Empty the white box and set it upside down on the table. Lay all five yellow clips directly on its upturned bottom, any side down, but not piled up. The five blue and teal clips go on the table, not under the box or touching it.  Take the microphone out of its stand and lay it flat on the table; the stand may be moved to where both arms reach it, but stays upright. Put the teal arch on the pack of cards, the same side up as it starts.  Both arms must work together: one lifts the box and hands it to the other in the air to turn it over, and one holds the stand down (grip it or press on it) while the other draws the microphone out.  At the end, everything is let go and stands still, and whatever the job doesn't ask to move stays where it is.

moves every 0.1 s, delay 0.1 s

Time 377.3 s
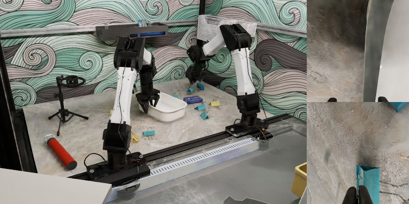C523 R557634632489582556582539458006 L497641553509599505574489566043

R502522494496499498520 L500507501
R502521493496499498500 L500507499
R502516494497500498500 L500508498
R501507496 L499508498
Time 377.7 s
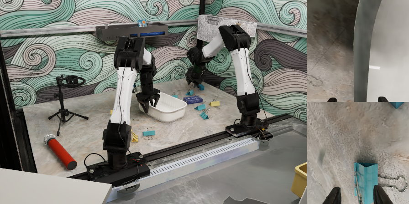C523 R557637632490583555582538458030 L498641554510599507574488566043

R499479499500499500500 L499507498
R498456500 L499504499
R483446493506481498500 L500501500500500501460
R466437487513464497500 L500499501500500501460
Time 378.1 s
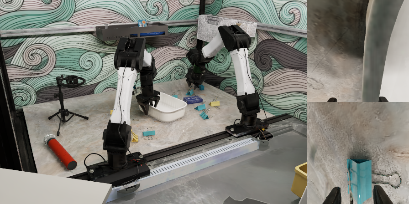C523 R558637630491585552584534458030 L497644553509599506574489567031

R452449476520447495500 L500499501500500500480
R446468469523437492500
R446481465528434490500 L499485501
R446480466533432491500 L499471501
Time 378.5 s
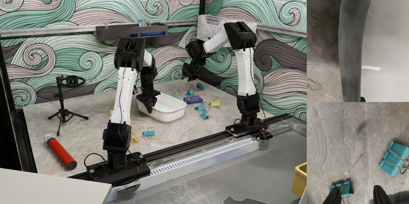C523 R547625624472579555594534499030 L498643554509599507574489566003

R447470464541433494540 L494454500502503498498
R447459463546433497540 L490440500505507494498
R451455459551436500540 L477443495509518487498
R454454456554437501525 L463444491514527480498
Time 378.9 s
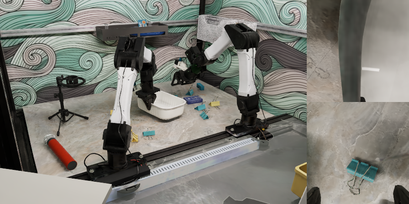C523 R532627609442568546570513570073 L496638552509600503576491564003

R461455450557440503516 L456451488517534475498
R465455446560442505500 L458461487518539473498
R472455441563445508500 L473470489517539475498
R476455439564447510500 L485473489516537476498
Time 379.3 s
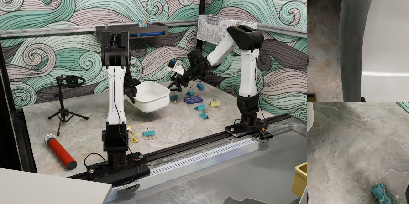C523 R523622596422553534526478594093 L479629549526596507583474549003

R483456435566450513500 L501476492513527482498
R488456433568451515500 L511479497511519486498
R496459432567455518500 L515481502509512490498
R500462433566458520500 L513483504507508491498
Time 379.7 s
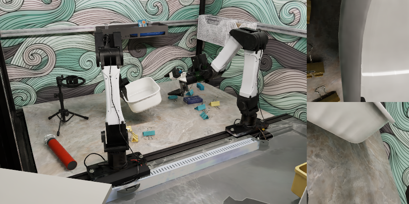C523 R518616574405531510482424563093 L472626545541591506588458524003

R503467442556465519500 L511484505506505492498
R503471451547471517500 L511484505506504493498
R502475470532481513500 L509486505505502494498
R502481482520488509500 L507489503504501495498
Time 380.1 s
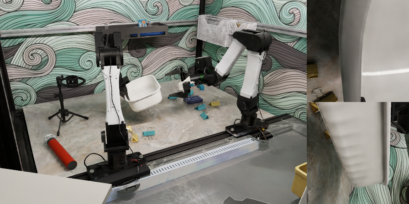C523 R518610558402517489482402512093 L473624546545589507587454519003

R502487491510493506500 L505491502503500497498
R502490493505496504500 L502493502
R502492495503497503500 L501494501
R502493496501498502500 L500495501
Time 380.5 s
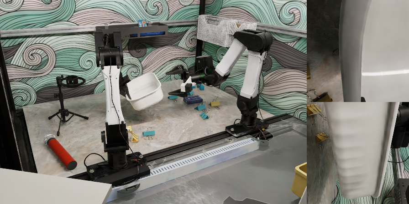C523 R518608556402514485486401499093 L475623546549587508585451517003

R501494496 L499495501
R501495498 L499495501
R501498499 L499496501
L499498501
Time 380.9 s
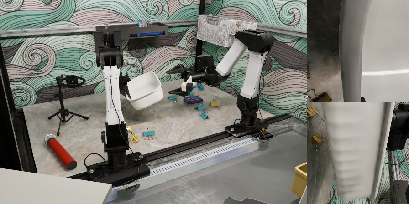C523 R518606555402512483488401497093 L475622546549587509585451517003

hold
hold
hold
R488498498
R476496496
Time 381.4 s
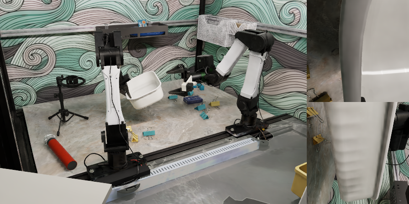C523 R518606554402512483488401497093 L475622546548587509585451517003

R467496496
R463497502
R467500506501504500500
R469500506501504500500
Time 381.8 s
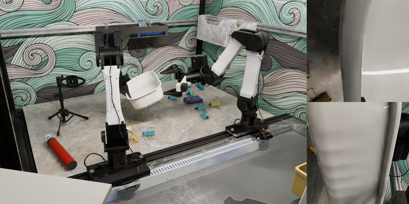C523 R510606550403513480487401498093 L475622546548587509585451517003

R474502506501504501500
R477505506501504501500
R485504507501504501500
R489500507501503502500
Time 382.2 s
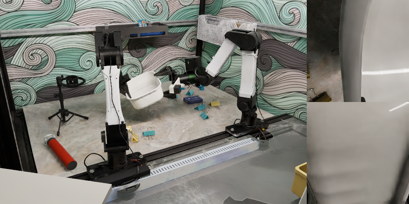C523 R504608550403514480486401498093 L475622546548587509585451517003

R492495508502503503500
R492495507501502502500
R493497506501502501467
R493498506501502501467
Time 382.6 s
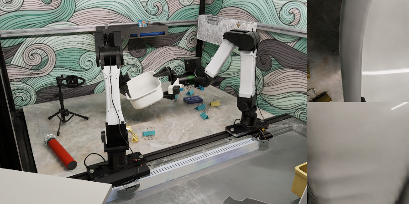C523 R503608550403513481487401498086 L475622546548587509585451517003

R495499505501502501482
R496498503501501501488
R497498503500501500488
R497498502500501500488 L502501499
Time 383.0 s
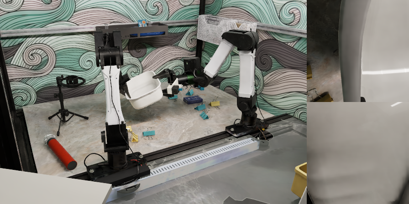C523 R502608551403513482488401497073 L474622547548587510586451517003

R498498502 L502501499
R498498502 L502501499
R498498502 L503501499
R498498502 L503501499
R499498502 L503501499
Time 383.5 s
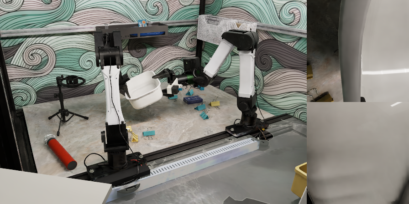C523 R502608551403513481488401497073 L474622547548587510586451517003

R499498502 L503501499
R499498502 L503501499
R499498502 L503501499
R499498502 L503501499
R499498502 L503501499
R499498502 L503501499499501499530
R499498502 L503501499499501499530
R500498501 L503501499499501499521
R502498498 L498502499
